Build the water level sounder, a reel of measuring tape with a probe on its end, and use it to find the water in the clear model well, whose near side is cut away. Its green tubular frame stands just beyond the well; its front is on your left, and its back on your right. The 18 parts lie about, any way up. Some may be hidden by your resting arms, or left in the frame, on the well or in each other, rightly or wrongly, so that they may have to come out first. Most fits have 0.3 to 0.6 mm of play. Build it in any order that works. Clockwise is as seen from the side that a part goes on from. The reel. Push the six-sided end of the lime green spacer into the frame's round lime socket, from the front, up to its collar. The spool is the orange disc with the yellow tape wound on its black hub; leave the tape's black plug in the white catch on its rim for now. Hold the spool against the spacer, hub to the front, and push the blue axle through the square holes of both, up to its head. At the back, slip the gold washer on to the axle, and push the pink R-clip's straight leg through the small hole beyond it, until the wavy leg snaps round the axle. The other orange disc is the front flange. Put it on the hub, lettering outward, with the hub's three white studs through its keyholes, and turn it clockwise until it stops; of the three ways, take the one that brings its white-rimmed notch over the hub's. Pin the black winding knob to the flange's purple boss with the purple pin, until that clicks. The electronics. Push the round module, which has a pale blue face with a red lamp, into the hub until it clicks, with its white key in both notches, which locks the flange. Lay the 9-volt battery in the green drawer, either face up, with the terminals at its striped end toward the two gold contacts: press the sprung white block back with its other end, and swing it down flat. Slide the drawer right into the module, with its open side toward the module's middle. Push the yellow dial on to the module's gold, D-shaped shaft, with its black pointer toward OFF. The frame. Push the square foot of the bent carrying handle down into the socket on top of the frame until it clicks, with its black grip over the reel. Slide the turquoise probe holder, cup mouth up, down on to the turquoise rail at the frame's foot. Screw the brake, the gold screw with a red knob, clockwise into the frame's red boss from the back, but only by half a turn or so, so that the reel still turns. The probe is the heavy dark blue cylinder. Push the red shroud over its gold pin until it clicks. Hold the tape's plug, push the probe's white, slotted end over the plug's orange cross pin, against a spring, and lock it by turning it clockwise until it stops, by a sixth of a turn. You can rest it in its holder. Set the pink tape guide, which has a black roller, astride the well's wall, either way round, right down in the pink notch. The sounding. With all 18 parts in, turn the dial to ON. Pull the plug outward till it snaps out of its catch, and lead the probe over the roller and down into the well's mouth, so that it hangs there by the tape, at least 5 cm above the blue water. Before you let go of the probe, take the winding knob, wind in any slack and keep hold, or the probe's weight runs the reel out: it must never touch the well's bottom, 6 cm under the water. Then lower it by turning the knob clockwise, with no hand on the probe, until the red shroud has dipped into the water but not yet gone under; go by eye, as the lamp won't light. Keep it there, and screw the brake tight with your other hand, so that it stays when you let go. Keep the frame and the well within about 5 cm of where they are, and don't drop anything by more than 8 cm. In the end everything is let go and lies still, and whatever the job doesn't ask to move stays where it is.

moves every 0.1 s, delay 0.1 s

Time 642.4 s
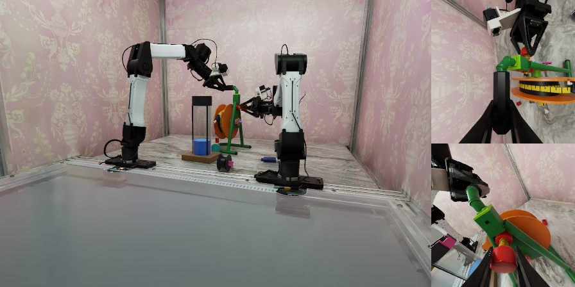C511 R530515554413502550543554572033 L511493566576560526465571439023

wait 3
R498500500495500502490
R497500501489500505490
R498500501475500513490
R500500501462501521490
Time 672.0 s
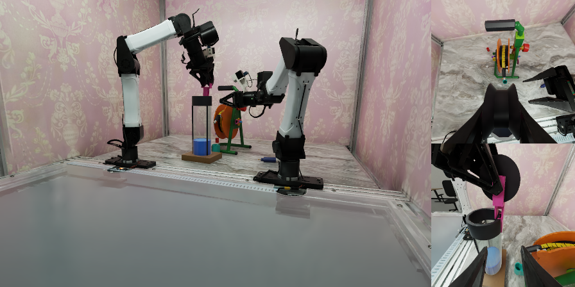C511 R506507518406509534534499594051 L490487523530573561587505452043

L499492502501499496490
L501497500
L503501499
L503502498
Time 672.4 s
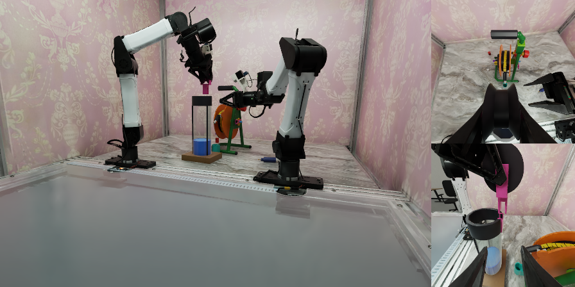C511 R506507518406509534534499594051 L489484524532570564588502453043

L502502498
L502502499
L502502499
L502502499
L502502498
L502502498
L502502498
L502503496500502501490
L502504494500504501490
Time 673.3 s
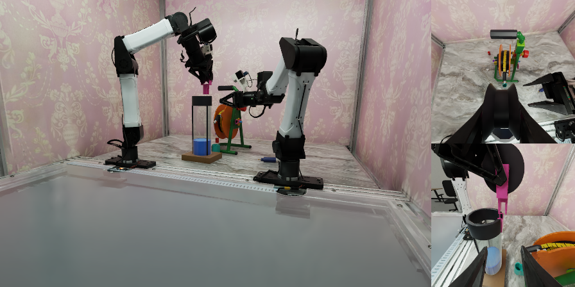C511 R506507518406509534534499594051 L490484524532570563588502453043

L501504492500505501490
L500504494500504501490
L499501494500504501490
L498499495501503500490
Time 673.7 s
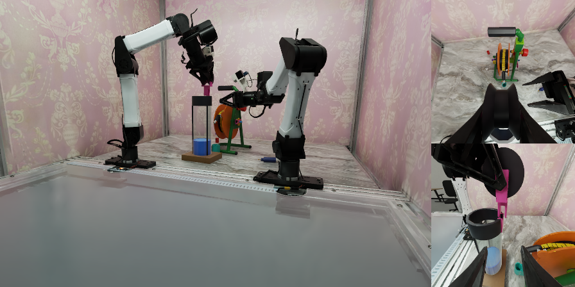C511 R506507518406509533533499594051 L491485524532571563588502452043

L497499496501503500490
L497499496501503500490
L496498497
L497498497
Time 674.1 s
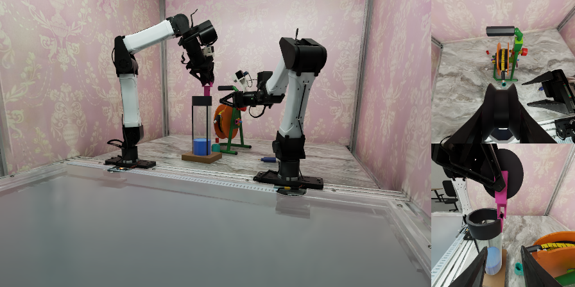C511 R506507518406509533533499594051 L491486523533571562587503451043

L498498498
hold
hold
hold
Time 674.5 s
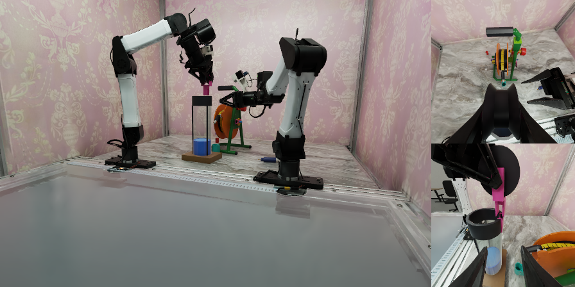C511 R506507518406509533533499594051 L490485523534571562587502450043

hold
L501501501
L501502501501498499490
L501505500
L500506500
L499505501
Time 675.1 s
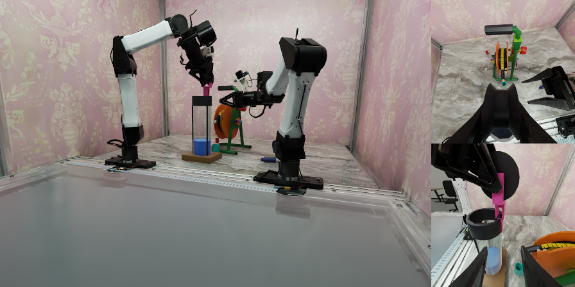C511 R506507518406509533533499594051 L490487522533571562586504450043

L500505501500499498490
L500504501500498497490
L500506501
L501507501
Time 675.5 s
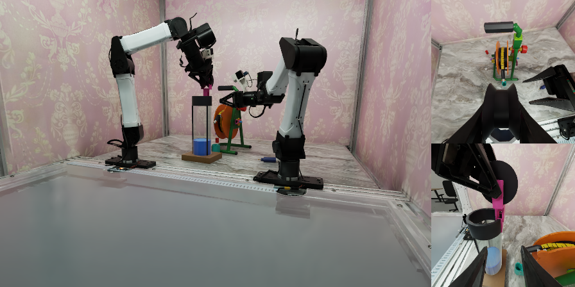C511 R506507518406509533533499594051 L490489522534570563586504450043

L500508501
L500510500
L501511501
L501511501
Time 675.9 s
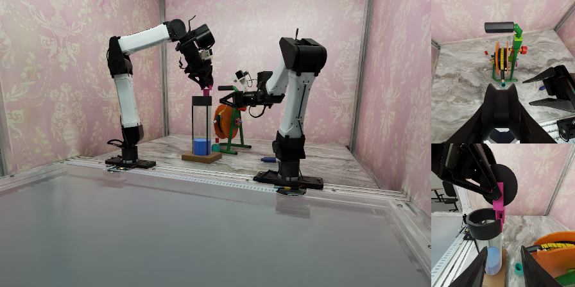C511 R506507518406509533533499594051 L490489523536569563586501450043

L502511501499499503490
L502511501499499503490
L502511501499499503490
L502511501499499503490
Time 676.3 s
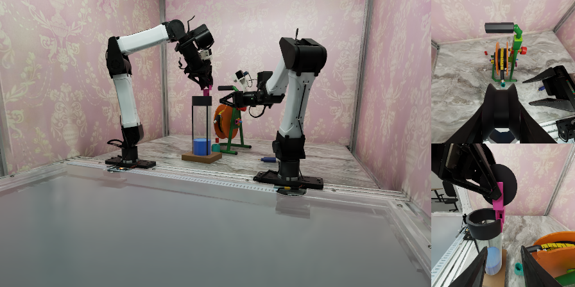C511 R506507518406509533533499594051 L490489523537568563586500450043

L502511501499499503490
L502511501499499504490
L502511500499499504490
L503511500498499504490
L502511500498499504490
L502511500499499504490
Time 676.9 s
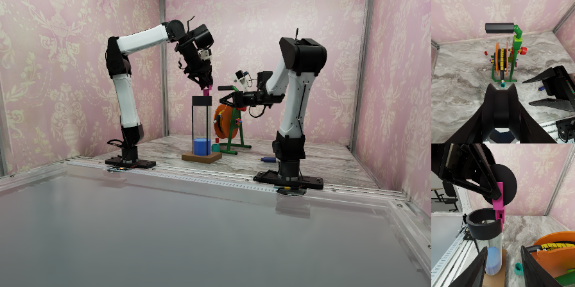C511 R506507518406509533533499594051 L490489523537568564587500450043

L503511499499500504490
L503511499499500504490
L502511500499500504490
L503509501497500505490
L503508501496500507490
L503511501496499506490
L502513500496499505490
L501515499497502504490
